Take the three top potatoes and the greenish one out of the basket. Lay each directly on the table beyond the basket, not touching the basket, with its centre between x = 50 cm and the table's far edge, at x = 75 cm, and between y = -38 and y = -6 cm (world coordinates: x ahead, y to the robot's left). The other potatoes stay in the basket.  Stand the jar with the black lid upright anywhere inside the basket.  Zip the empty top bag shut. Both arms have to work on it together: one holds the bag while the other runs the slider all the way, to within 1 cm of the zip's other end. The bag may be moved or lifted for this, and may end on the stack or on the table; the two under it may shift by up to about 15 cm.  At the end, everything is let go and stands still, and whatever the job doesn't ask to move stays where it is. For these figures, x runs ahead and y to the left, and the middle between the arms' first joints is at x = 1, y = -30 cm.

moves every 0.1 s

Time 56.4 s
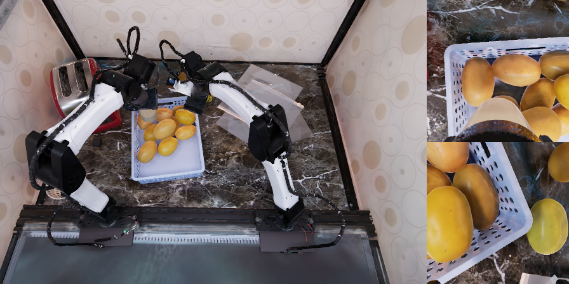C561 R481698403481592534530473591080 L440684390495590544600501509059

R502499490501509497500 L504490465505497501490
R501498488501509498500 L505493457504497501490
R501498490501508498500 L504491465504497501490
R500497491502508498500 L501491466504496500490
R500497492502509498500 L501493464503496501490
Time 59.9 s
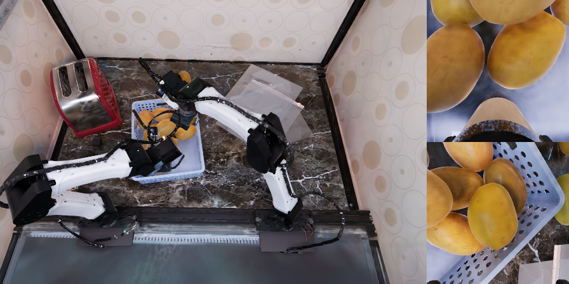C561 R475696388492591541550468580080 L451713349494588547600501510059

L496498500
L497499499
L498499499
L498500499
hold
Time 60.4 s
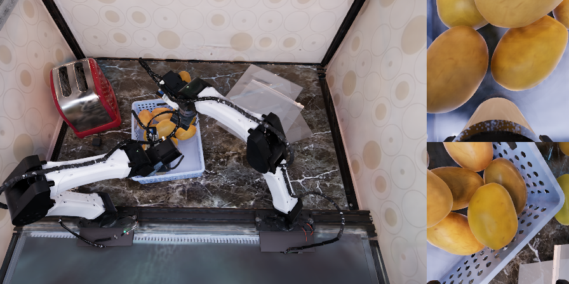C561 R475696388492591541550468580080 L450712349494587548599502510059

hold
hold
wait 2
R500503502498497502500 L501500499500501500524
R500505504496495504500 L501500499500501500524
R499510507493490507500 L500499500500501500521
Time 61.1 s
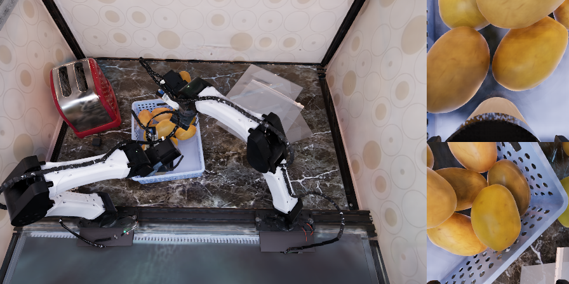C561 R475696388491591539549470582080 L450712349494587549599501511081

R500514511490487510500 L501501499
R500516512488484512495 L501496497
R496517511488481514495 L501490496
R492520507487479515495 L501477493
R489525504486478515500 L502465493
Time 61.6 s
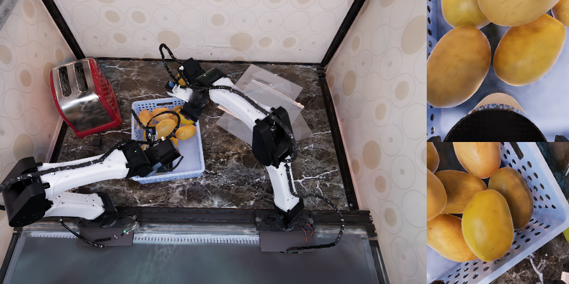C561 R478699394472593524539488591073 L450709348494587548600502509081

R486532503487481511500 L502457496
R484536503490485509500 L498456498
R480537503494489506500 L495469501497502504500
R478536503497492505500 L493482503495505506500
R478537504498495504500 L493492505493509507500
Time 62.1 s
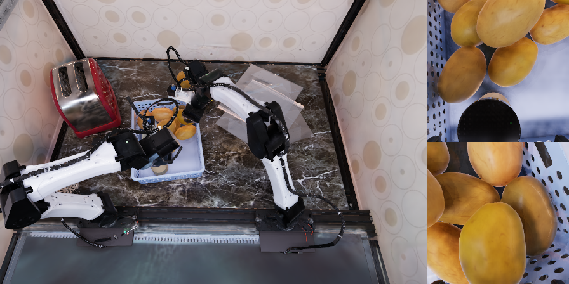C561 R475710396463592512529499596073 L451695349495587549600502506081

R478540503498496503500 L496495506492512507500
R482532500498497502500 L501495506492514505500
R488527498498497501500 L504495506492516504500
R494521498497498500460 L504495506492516504500
R497519498497499500460 L505495507492516503500
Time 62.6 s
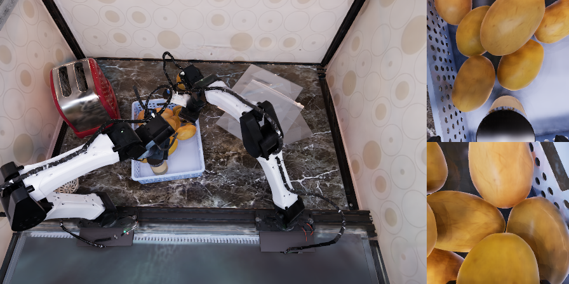C561 R470715397460591512526499597051 L449692353495589545599509493081

R498519498497499500460 L506496507492516503500
R499518499497499499460 L506496508492517503500
R498506496497499499460 L506498508493517502500
R496494494497499499460 L506499510493517502500
R497478495497500500490 L506499510493517501500
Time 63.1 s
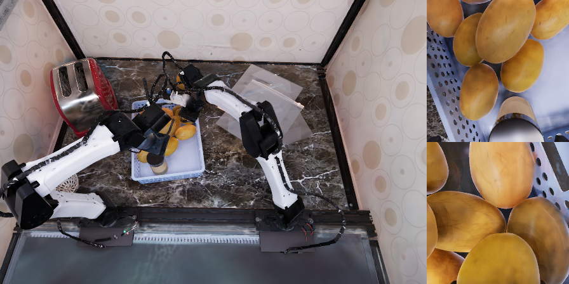C561 R470714397460591511526499597048 L448691357497592539596513476081

R498465496498502500490 L508498512494517500500
R499473496 L508499508495513499500
R506480505497509501490 L509499508496513499500
R513486514496516501490 L509498510496514498500
R518484527497522503490 L509498513496515498500
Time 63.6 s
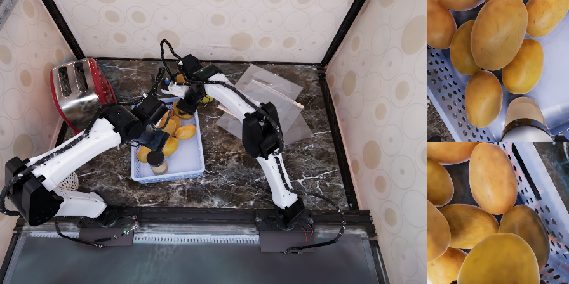C561 R469704399459590513531500595048 L448692360499594535592515463081

R521482537499525504490 L509497515496516498500
R518491531499520503490 L510498511497513497500
R518498531498521502490 L510497511497513497500
R516501532497522502490 L510497512497514497500
R511502525498517502490 L510497511497511497500
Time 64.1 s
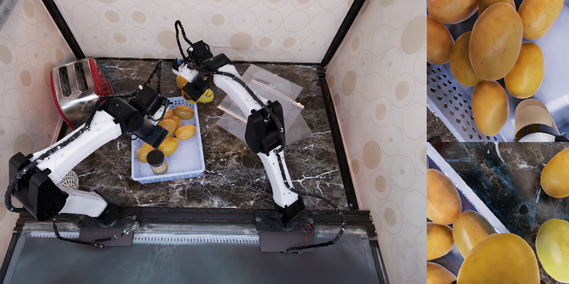C561 R476697412459588526555501583048 L448691363503595532585515450081

R512501525498519504490 L509498511497512497500
R515501526498521506490 L509499511497514497500
R515501533500524509490 L508498514497515496500
R515500539501526511490 L508498515497516496500
R514503540502527512490 L509498515498516496500
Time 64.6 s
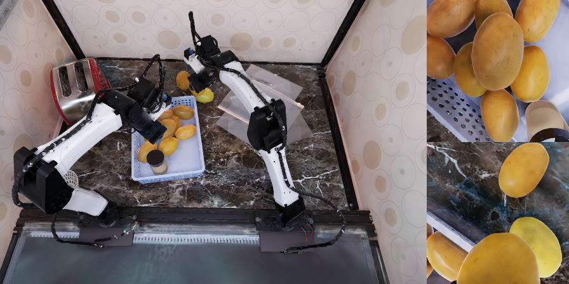C561 R481696421461585534574507567048 L447691368505596529578514439081

R513504540501527512490 L510498515498515496500
R513507540501527512490 L510498514498511496500
R513506541501528512490 L510498513499508495500
R513504541502528512490 L509498510499505495500
R513501542503528512490 L509498508499504495500
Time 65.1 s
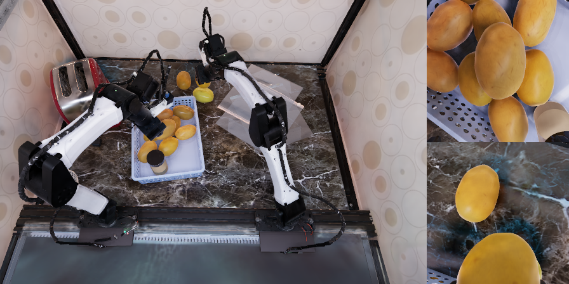C561 R487699435464581547591519537048 L447691371508596526570513430081

R513502541504528512490 L510498508499503495500
R513504540505528513490 L509498507499502495500
R513514539504524511490 L509498505499501495500
R514524539504519510490 L509498505499501495500
R515533540504516508490 L509498505499501495500
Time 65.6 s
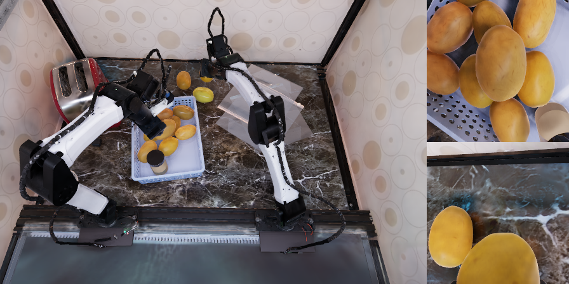C561 R491702445469576557595529513048 L448691372508596526569513429081

R511525531504511506490 L509498505499501495500
R509522526504509505490 L507499504500501496500
R505518523505508505490 L505499502
R504518522506507505490 L503499501
R505522520505506504490
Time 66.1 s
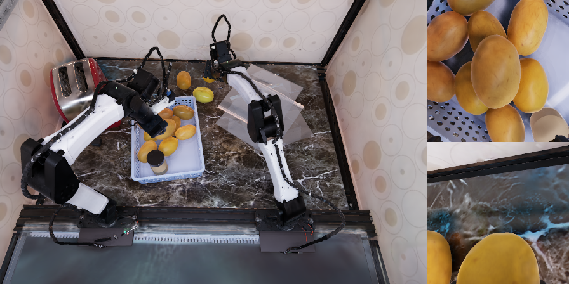C561 R495712453471574561594535503048 L450691373512596525569510429081

R506524516503505502490
R506522513503504501490
R505518510503503500490
R504515509503502500490
R503514509503502500490
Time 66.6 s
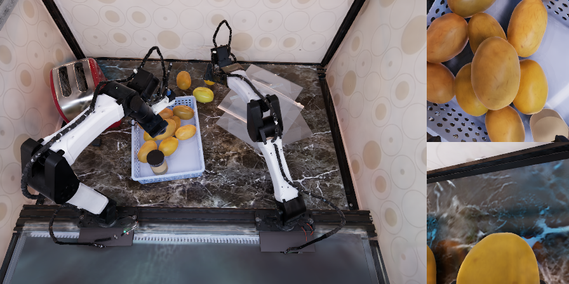C561 R496718455471573562593536501048 L450691373513596526569510429081

R504516509502502500490
R505518508
R505517507
R505513506
R504510506
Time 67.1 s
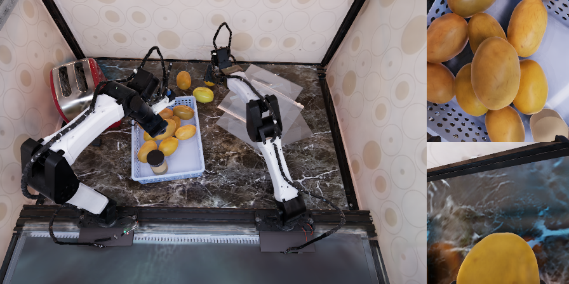C561 R496721456471573562593536501048 L450691373513596526569510429081

R504509505
R504508505
R504509505
R504507505
R503505503
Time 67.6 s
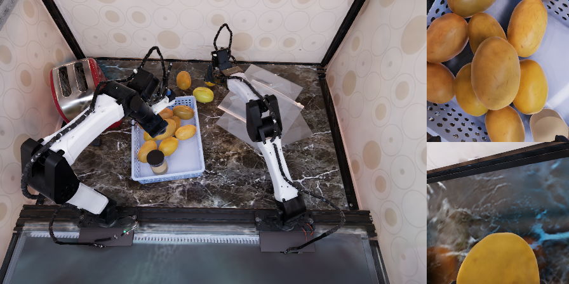C561 R496722457472572564593536500048 L450691373513596526569510429081

R502503501
hold
hold
hold
hold
hold
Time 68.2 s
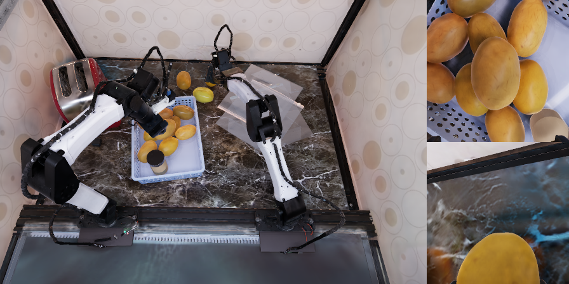C561 R497723457473572564593536500048 L450691373513596526569510429081

R499499500500500500526 L502511503
R499499500500500500526 L503522507499499500500
R500495497500500500522 L505535511
R502491493 L507543515498498501500
R502489492 L507541515
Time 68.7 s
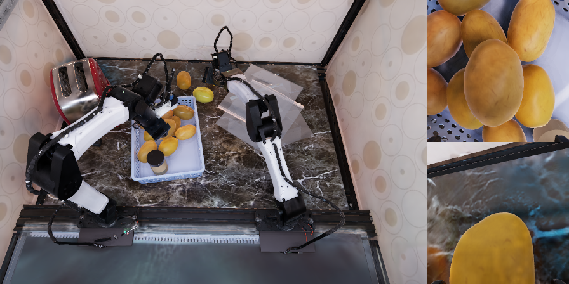C561 R497725457473573563593535499072 L451699374512596525569509429081

R506471486 L507537516
R508449482504500501500 L507534515
R507448484504500502500 L506526513
R509443484505499501500 L505527511
R512445481505497498500 L505527511
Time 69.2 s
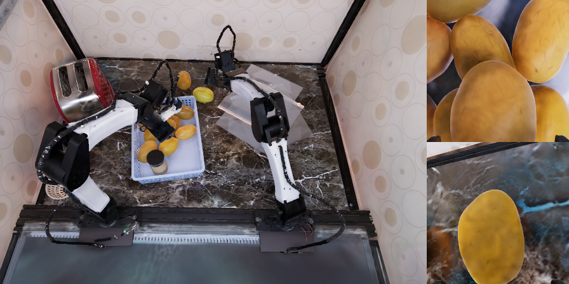C561 R500719449474574561594534498072 L453711379512596525569509429081

R513458480502497497500 L504525509
R516459477502496496500 L502520506
R520460473501496495500 L502513504
R521465470500496495500 L501509503
R522463469500496495505 L500510501498498500460
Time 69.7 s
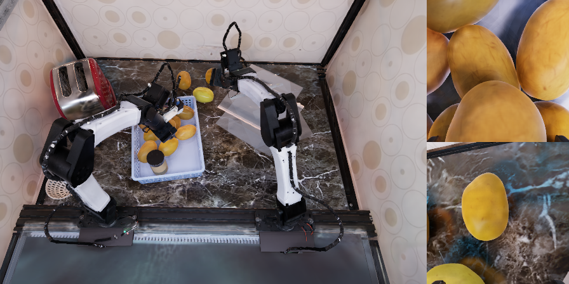C561 R506709440475576560595530501073 L454714381513596526569510429072

R523463468500495494505 L499510499497498501460
R523467466499495494500 L499511499497498501460
R524469463499495494500 L499510499497498501460
R525472461499494494500 L499510499497498501460
R524476463499494494500 L499510498497498501460
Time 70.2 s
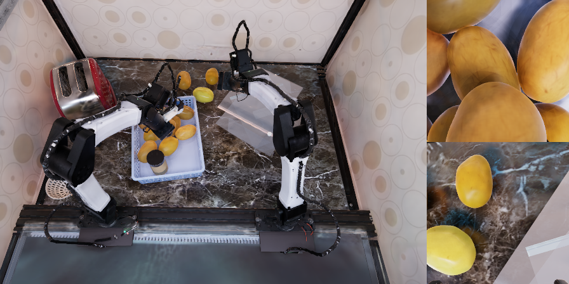C561 R515701427477579558597525505077 L454715381513596526570510429053

R524477462499494494500 L499499498
R524479461498494494500 L500488498
R520482464498494495500 L500485498
R521482464498494495505 L500472503499499500490
R521484463498493495505 L500460508500497499490
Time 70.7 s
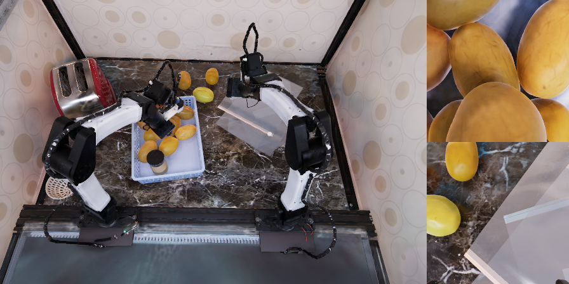C561 R523696416480581555598519508080 L454712381512597523571508430053

R519487465497493495500 L500458511501497499490
R518487466497493495500 L496462519501493498490
R518488465497493495500 L492470523499489498490
R516490466497493496500 L491476523499488497490
R516490465497493496500 L491476527500487496490
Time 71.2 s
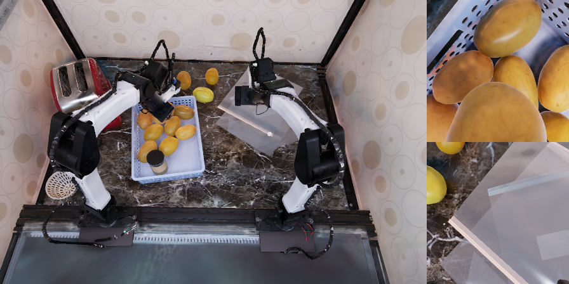C561 R531694405483584552598513512081 L453701392511596526579507439053

R516490466497492496500 L491476530500486496490
R513492469496493496500 L494478528501488496490
R514493468496492496500 L493481531501485495490
R515494466495492496500 L493484531500482494490
R512496470496493497500 L495486525500486495490
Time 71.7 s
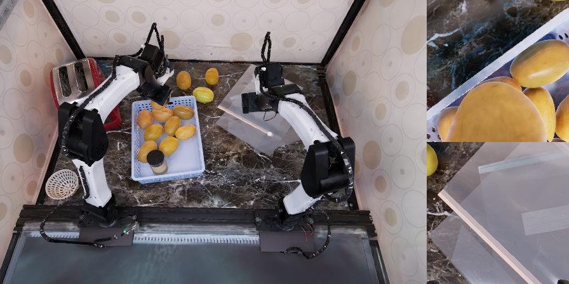C561 R537692396485586549598508517081 L450696406510595529590504456053

R511495470496492496500 L494489527501484495490
R510496470496491496500 L493491529500482494490
R509497473496493497500 L495489526501485495490
R510496473495493497500 L493492530501483494490
R510496472495492497500 L492494530501481494490
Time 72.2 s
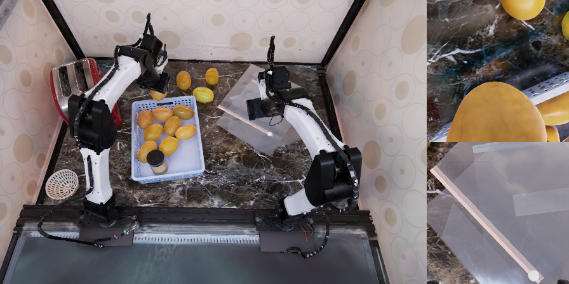C561 R541692390487588545597503523081 L448697418509595530597499475053

R511497470494491496500 L493501537502480494490
R511497469494491496500 L492509537501480494490
R507497474495492497500 L493508525500485495490
R505498475496493499500 L494513521501490496490
R505499476497495500500 L495516519502493497490
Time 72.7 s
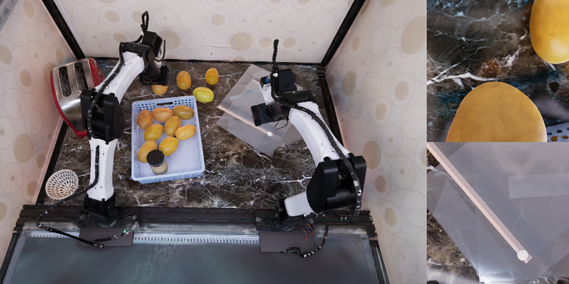C561 R545692385488590542596500528081 L445705429508595530600494495053

R506498476497496501500 L497520524504494497490
R503496481498497501500 L499514521504496498490
R501496485498497501500 L499513520505497498490
R499498486498497501500 L500508519506498498490
R499498486498497501500 L499506520506498498490
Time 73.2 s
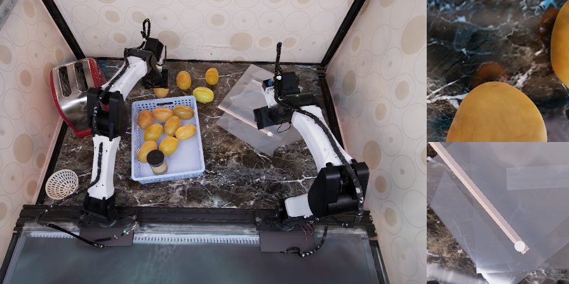C561 R547692381489591541596499529081 L444716435507595530600492501053

R499498487498497502500 L499508517505498498490
R499497488498497502500 L499509512503499499490
R499497489498497502500 L500505510504499499490
R498497489498497502500 L500501509504500499490
R498497490 L500502507503500499490
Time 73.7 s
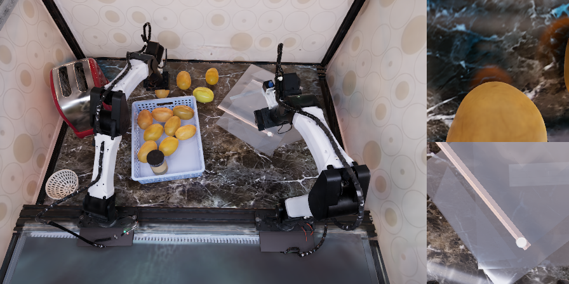C561 R546691380487591540595500530081 L444721438507595532600492502053

R499499493 L500503506
R499501496 L499505505
R500501498 L499506504
L499504504
L500500504
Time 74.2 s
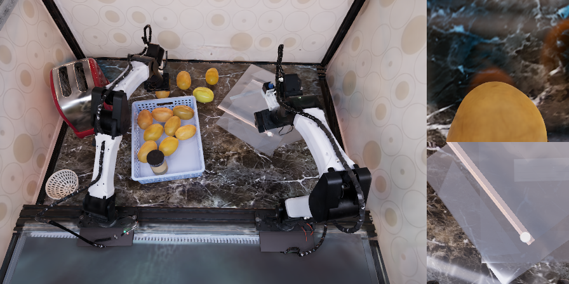C561 R546691378486591538595502532082 L444724438507595532600492503053

L500497504
L500496503
L500496503
L500496503
L500496502
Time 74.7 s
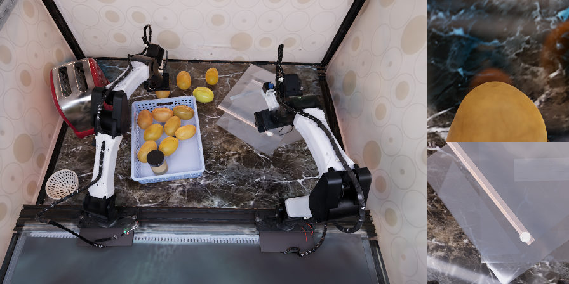C561 R546691378486591538595502532082 L444724439507594532600491503053

L500497502
L500497501
L500497501
L500497500
L500497500
L500497500
L500497500
L500497500
L500497500
L500498500
L500498500
L500498500
L500498500501500500527
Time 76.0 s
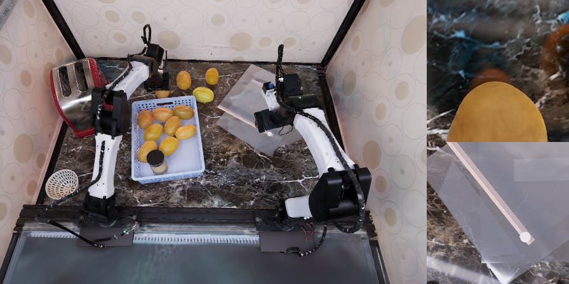C561 R546691378486591538595502532082 L444724439507594533600491503053

L500498500501500500527
L499488497501500500523
L499477496
L498462491
L497450485
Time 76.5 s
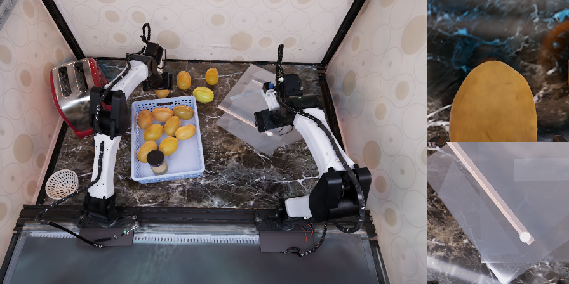C561 R546691378486591538595502532082 L443722438507594533600491502079

L496446480503500499500
L495448476505500499500
L494452472506500498500
L494454473508500498500
L495454477510500498500
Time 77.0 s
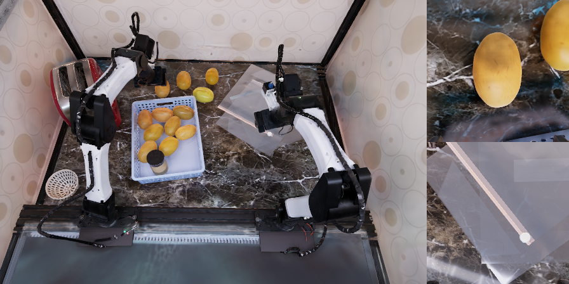C561 R546691378486591539595502532082 L441703429509592538599490502079

L495453480512500498500
L497466489509500498500
L499480497506500499500
L501494503503500499500
L501502503
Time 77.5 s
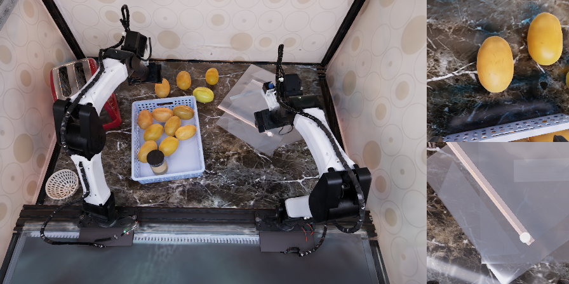C561 R546691378486591539595502532082 L440690423511588547599487501079

L501502502
L500502502
L500502502
L500503501
L500503501
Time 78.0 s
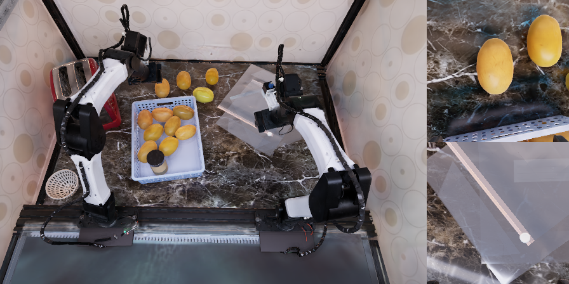C561 R546691378486591539595502532082 L440690424511587548599487501079

L500503500
L500502500
L500502500
hold
hold
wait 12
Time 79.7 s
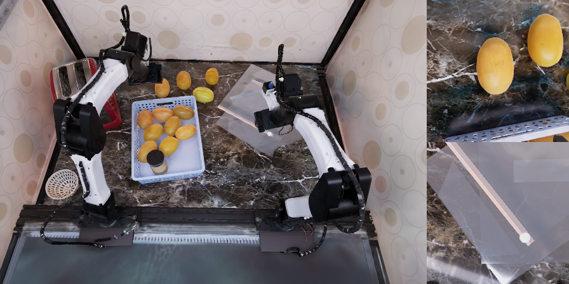C561 R546691378486591539595502532082 L440690424511587548599487501079

hold
hold
hold
hold
hold
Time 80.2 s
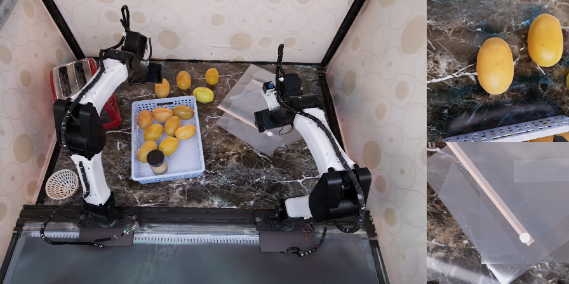C561 R546691378486591539595502532082 L440690424511587548599487501079

done
